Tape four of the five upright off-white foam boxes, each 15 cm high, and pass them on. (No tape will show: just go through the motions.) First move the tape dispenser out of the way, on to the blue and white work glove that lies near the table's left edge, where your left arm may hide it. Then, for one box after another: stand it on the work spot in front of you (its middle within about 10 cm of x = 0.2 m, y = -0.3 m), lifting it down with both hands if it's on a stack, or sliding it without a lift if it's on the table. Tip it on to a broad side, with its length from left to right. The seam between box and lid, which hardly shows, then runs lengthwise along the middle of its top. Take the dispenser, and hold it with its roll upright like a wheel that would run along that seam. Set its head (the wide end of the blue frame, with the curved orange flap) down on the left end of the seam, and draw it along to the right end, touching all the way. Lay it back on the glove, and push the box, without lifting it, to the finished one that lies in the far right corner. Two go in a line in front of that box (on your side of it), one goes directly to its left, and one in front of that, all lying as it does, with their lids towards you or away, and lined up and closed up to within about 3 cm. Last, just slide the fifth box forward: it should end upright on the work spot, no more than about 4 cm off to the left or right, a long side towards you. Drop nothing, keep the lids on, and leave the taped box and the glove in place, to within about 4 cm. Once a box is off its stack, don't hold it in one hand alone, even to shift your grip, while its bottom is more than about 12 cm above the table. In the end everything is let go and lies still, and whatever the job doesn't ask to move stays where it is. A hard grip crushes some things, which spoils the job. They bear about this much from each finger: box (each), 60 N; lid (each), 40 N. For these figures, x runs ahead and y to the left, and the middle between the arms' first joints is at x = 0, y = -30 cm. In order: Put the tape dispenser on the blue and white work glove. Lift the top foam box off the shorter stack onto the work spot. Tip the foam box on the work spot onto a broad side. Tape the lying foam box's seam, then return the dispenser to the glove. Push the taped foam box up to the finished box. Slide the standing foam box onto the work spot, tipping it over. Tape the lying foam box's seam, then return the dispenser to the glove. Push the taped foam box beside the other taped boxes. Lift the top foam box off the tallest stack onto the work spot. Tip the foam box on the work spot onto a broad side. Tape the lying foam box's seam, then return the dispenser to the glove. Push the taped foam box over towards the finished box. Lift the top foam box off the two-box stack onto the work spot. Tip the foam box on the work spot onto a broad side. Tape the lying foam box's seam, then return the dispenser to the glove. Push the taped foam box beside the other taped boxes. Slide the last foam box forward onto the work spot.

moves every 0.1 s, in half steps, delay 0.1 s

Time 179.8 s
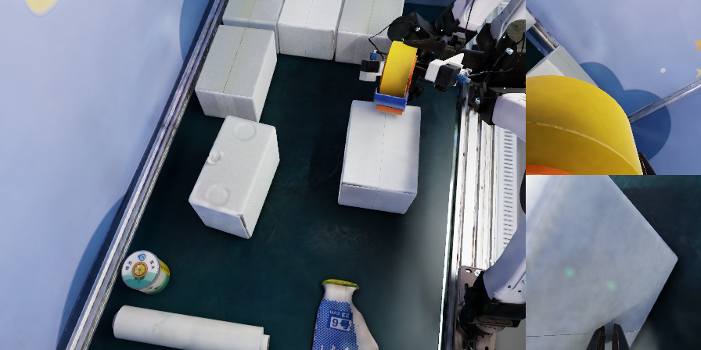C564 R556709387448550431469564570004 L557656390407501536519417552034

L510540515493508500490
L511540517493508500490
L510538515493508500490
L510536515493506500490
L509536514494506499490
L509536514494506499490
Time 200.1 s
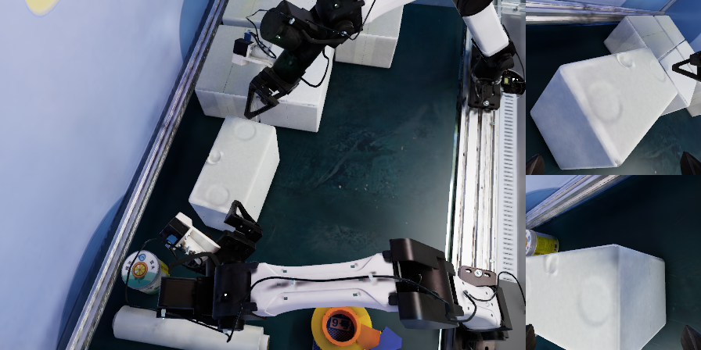C564 R481676375436570468528560575096 L465676314486543589567438540096

R489542479491500494500 L493532533515502490500
R494546471495500492500 L502534537510502494500
R496550464496498490500 L508540542507504496500
R500552462499498491500 L512538545505504497500
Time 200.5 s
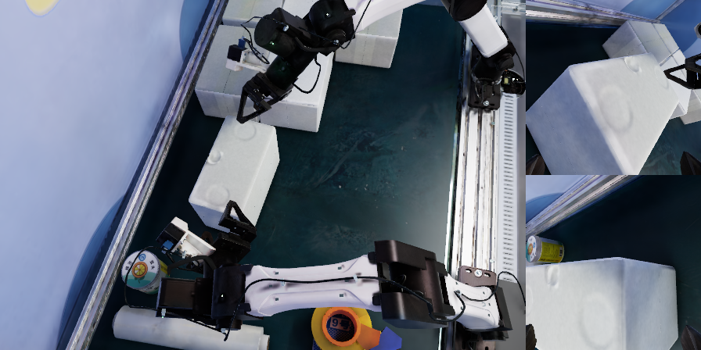C564 R477679374434567466528564572096 L464681316487538592563432537096

R504552457499498491500 L509528541
R506550456501498490500 L507518538
R506542465501498490500 L505506530
R507538477501500490500 L503498524502500506500
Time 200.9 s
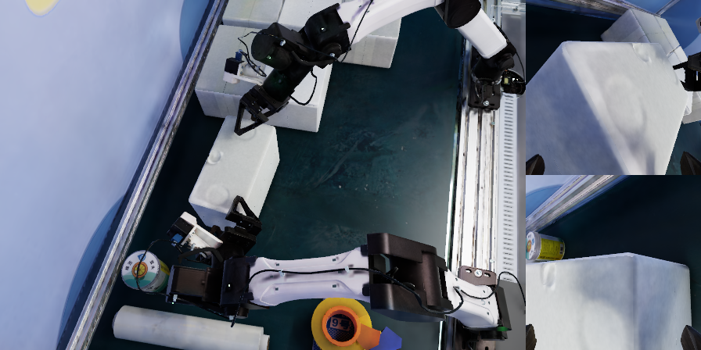C564 R475683369434567464527565571096 L466688322489537592561429536096

R510534486502502492500 L501488516501500509500
R512532490504502491500 L499484510500500507500
R514532491504500491500 L499478510500500507500
R516536492504500488500 L501478509500500507500
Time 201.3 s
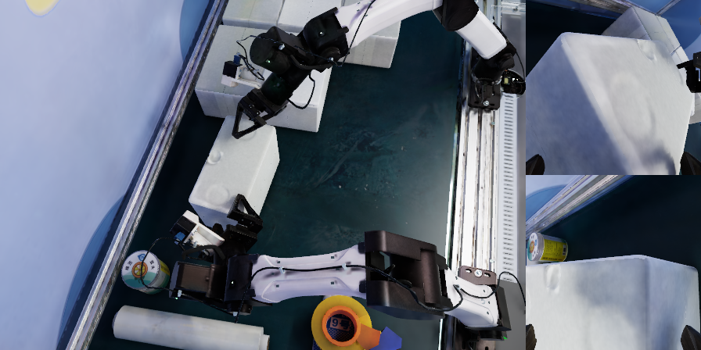C564 R474683368434566464526566571096 L467690323489537592561429536096

R516536492504500488500 L501478509500500507500
R516536492504500488500 L501478509498502508500
R516534492502500489500 L503482508500502507500
R516528495502500489500 L500490504
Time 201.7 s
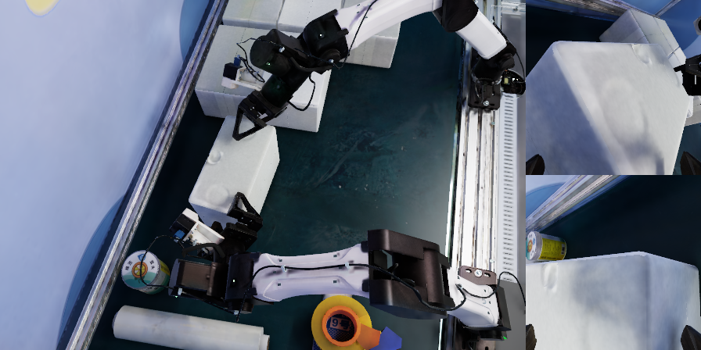C564 R474684367434566464527565571096 L467688324489536592562430535096

R513522501502500492500
R508518505503500493500
R506514506
R505512504
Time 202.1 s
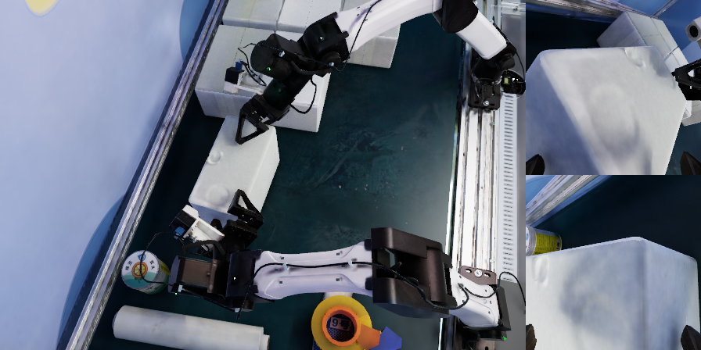C564 R476686366436568465529564572096 L467687324488536593563431535096

R502506503
hold
hold
hold
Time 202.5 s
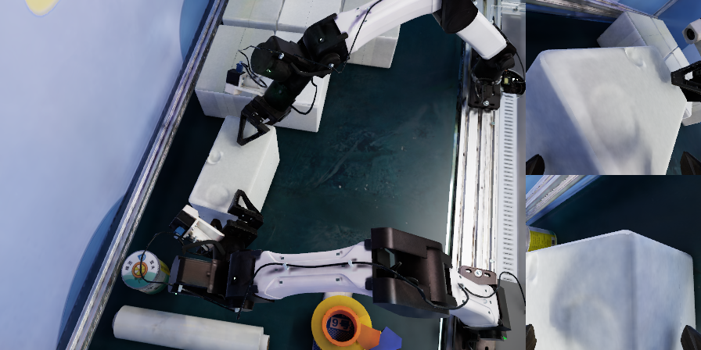C564 R476687366437570465530563572096 L467687324488536593563431535096

R494498499500504500500 L502500503498498494500
R491498494500508500500 L504498507500498488500
R491496494500508500500 L505498508501498487500
R489488490498506501500 L505496508501498487500
R493476481493502504500 L509494511502500489500
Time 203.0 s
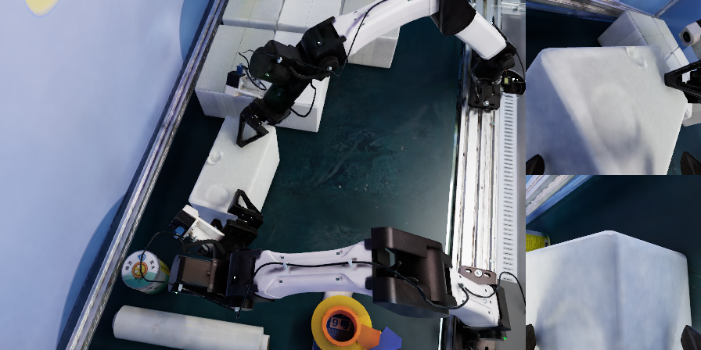C564 R476690367438571467533561572096 L467687325488537592562430535096

R496472474493498507500 L511492514504502491500
R499458446486490511500 L526486531509510487500
R500442417477480517500 L540480545515516486500
R500438415476478518500 L546478547515518483500
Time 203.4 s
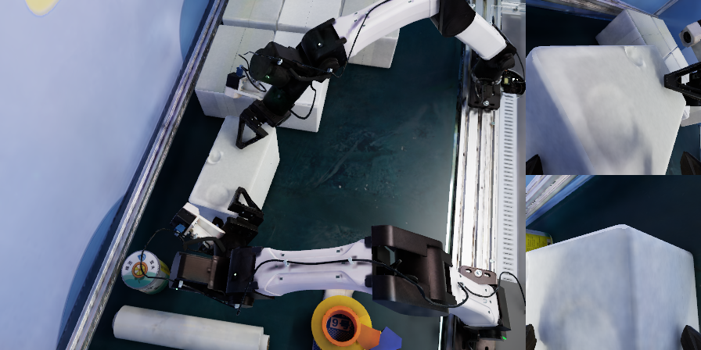C564 R476689365437571467533562571096 L467687326489537592561429535096

R503434408474476519500 L551476551517520482500
R523434410474472514500 L567476546517518478500
R543436411471468511500 L583474542513518473500
R584440412471458502500 L616478538508516464500
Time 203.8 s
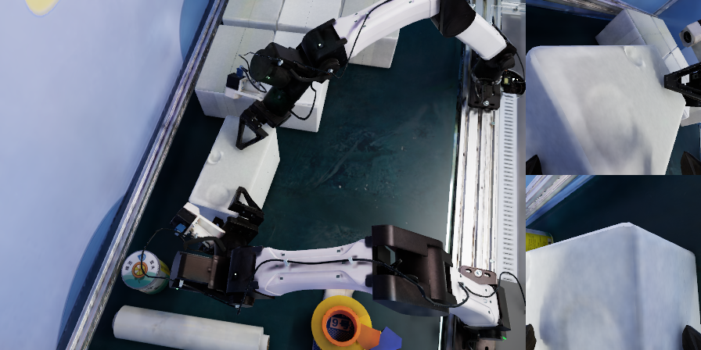C564 R476689365437570467532562571096 L468687326490537592561429535096

R620444413470450493500 L641480536504514455500
R656442418469442484500 L666480537499516449500
R675440425468436480500 L679480541494516445500
R689440435468434480500 L689478544492518446500
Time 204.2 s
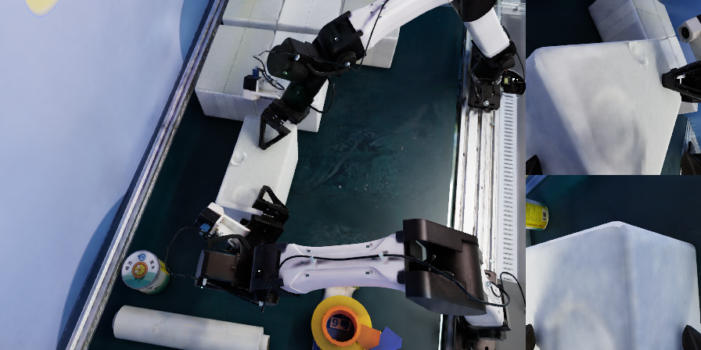C564 R491690364447574458530562572096 L484687325495543590551423540096

R691440446467432481500 L695476547490520447500
R690440460466436484500 L696474552491526451500
R683442472467438485500 L695474554491528456500
R681444480468442490500 L694474553493532462500
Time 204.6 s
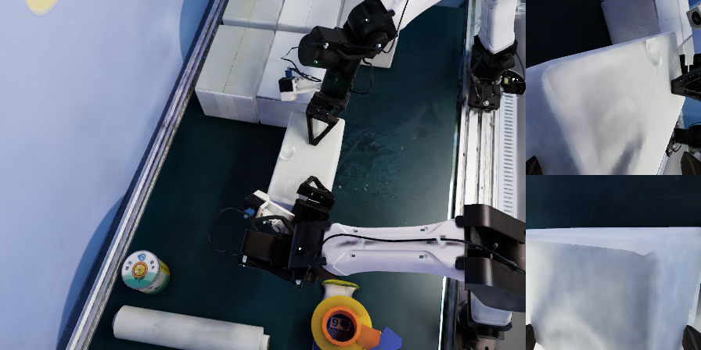C564 R518690366469579447525561575097 L509686328509555583540422547096

R676444486470446493500 L695472550496536467500
R672444488470450498500 L691472548499540472500
R669444490469452500500 L686472544501542476500
R650444486469454503500 L666472537504540481500
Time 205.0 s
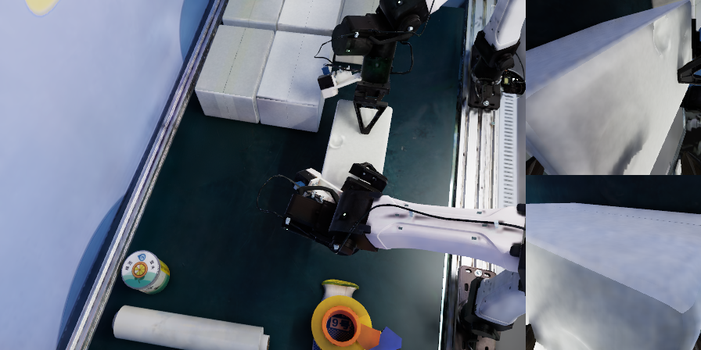C564 R544690371487580441519560578097 L536686334528562573542423549096

R635444481470456505500 L648472532508538486500
R602444474469462508500 L614472527510530486500
R581444470469468510500 L589474524514526489500
R553444464467474511500 L554474522514516489500
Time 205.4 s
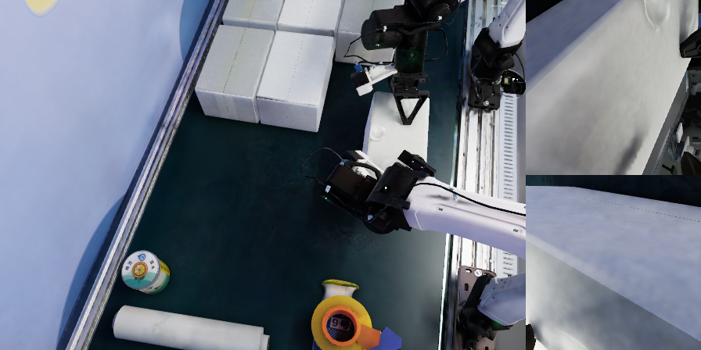C564 R564690375499580440510559580097 L557685336544564563549424543096

R534444460467478511500 L534474521515510490500
R518446458469482510500 L523474518515506490500
R514446458469484510500 L519474519515504490500
R511446458469486510500 L518474517515504490500
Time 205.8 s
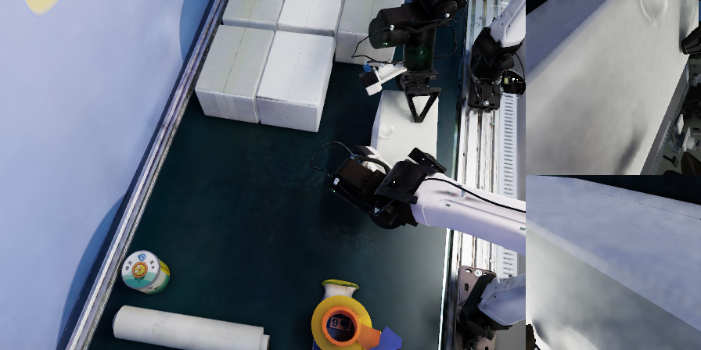C564 R568690376501580440506560580097 L561685336547564561550424541096

R511446458469486510500 L516474518515504490500
R511446458469488508500 L516476518515504490500
R509448459469488508500 L516474518515504490500
R505452459469490508500 L514476519515504490500
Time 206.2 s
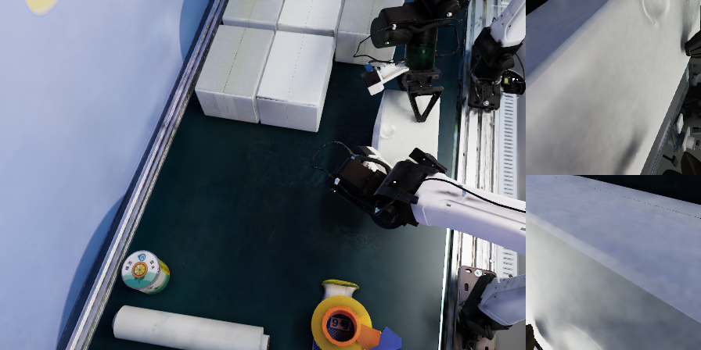C564 R569689376502580440505560580097 L561685336547564561550424542096

R502456461469490508500 L513476520515504490500
R502456461471490506500 L513476520515504490500
R502456461471490506500 L513476520515504490500
R500466488479500501500 L501482502508496490500
R501474516488510496500 L490490485500488488500
R503470531490512495500 L486484471497486488500
R506470543496512493500 L484482460494486490500
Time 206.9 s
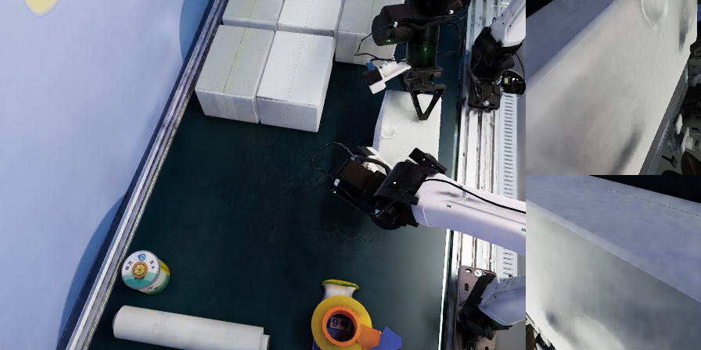C564 R569687376501578437505562578097 L560685336546564562549424542096

R517464558500506493500 L489468445492494491500
R526452564501500490500 L491452437494502490500
R532448562502498492500 L495448437495506492500
R537448555501494490500 L503456437491508489500
